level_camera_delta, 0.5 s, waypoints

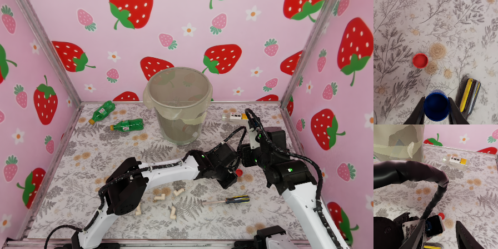R 205 632 425, -13 65 75, 98 -1 18, 45. L 170 803 396, 56 81 18, 47 -13 -87, 30. Camera 875, -1 76 64, 100 1 0

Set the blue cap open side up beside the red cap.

R499505499498498500499 L496508503500498503494
